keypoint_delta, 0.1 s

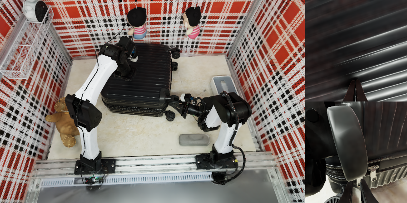R 108 831 469, -92 9 39, 39 2 92, 15. L -123 699 546, 11 96 26, 91 1 -40, 0. Camera 930, 0 86 50, 100 1 0

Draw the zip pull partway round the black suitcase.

R500499501498498496502498504 L498522494492506481492506481
